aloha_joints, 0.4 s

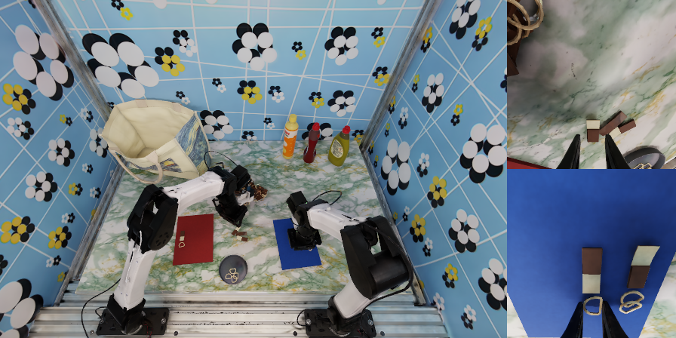R joints 21 93 48 -45 0 13, 231 -218 22, -1 0 -100, 13 -99 0, 16. L joints -38 128 101 -63 12 -1, 316 14 38, -14 -17 -98, -59 -78 22, 24. Camera -120 -60 886, 63 1 -77, 1 -100 -1
[-0.671, 2.239, 1.760, -1.093, 0.215, -0.010, 0.26, 0.367, 1.615, 0.834, -0.794, -0.003, 0.225, 0.18]

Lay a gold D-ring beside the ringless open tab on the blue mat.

[-0.671, 2.239, 1.760, -1.094, 0.217, -0.009, 0.25, 0.364, 1.617, 0.831, -0.782, -0.003, 0.222, 0.12]
